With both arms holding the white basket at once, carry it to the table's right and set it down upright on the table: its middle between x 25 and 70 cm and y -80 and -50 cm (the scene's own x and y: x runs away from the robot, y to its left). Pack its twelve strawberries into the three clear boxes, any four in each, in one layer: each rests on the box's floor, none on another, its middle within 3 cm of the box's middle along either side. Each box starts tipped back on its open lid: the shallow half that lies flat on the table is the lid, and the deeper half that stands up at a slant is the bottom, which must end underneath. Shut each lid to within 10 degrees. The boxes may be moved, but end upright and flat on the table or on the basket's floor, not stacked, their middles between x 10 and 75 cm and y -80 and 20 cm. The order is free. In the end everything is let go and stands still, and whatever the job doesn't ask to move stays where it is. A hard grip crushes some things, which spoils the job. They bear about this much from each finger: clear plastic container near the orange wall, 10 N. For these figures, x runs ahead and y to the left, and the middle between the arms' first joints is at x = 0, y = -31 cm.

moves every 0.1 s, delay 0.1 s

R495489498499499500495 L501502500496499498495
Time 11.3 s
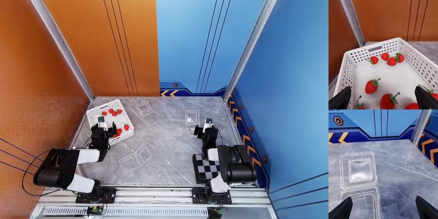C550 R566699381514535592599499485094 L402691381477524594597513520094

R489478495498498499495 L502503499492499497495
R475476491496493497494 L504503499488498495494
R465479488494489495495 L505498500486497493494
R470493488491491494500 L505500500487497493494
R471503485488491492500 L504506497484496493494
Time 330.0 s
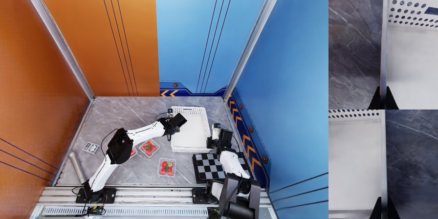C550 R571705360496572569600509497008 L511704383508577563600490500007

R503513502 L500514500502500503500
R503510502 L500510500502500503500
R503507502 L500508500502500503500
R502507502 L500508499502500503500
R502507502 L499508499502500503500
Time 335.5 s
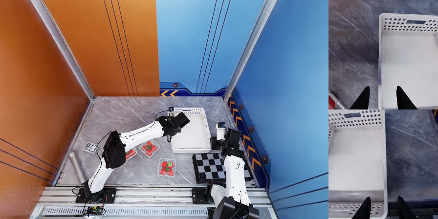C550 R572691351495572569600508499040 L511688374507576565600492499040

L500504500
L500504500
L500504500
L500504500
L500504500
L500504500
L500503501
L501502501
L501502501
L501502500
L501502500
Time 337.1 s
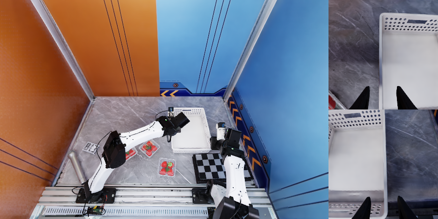C550 R572691351495572569600508499040 L510689374507576565600492499040

L501502500
L501502500
L501502500
L501502500
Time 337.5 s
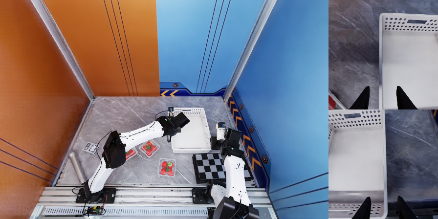C550 R572691351495572569600508499040 L510689374507576565600492499040

L501502500
L501502500
done
